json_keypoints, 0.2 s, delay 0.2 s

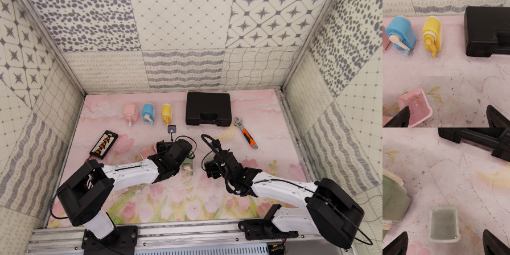R 266 -113 85, 69 26 -68, 37 -93 2, 83. L 341 60 117, 85 0 -53, -1 -100 -2, 83. Camera -100 9 906, 55 -3 -84, -5 -100 0
{"right": {"points": [182.8, -144.2, 165.6, 246.8, -65.2, 83.6, 284.6, -160.9, 85.5]}, "left": {"points": [239.8, 59.8, 181.2, 340.8, 8.2, 116.2, 341.9, 111.7, 118.3]}}

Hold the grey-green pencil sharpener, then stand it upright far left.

{"right": {"points": [185.7, -140.2, 122.0, 251.5, -59.9, 42.9, 288.4, -156.1, 42.9]}, "left": {"points": [239.8, 59.8, 181.3, 340.8, 8.1, 116.3, 342.0, 111.7, 118.4]}}
